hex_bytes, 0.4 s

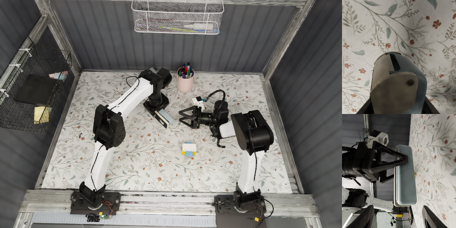R 55 822 515, -99 5 13, 6 100 5, 66. L -59 834 551, 5 100 5, 74 -7 67, 54. Camera 940, 0 84 54, 100 -1 0

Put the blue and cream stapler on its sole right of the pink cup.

7CE86BA148017F78054B180B8008017FF8047E7863
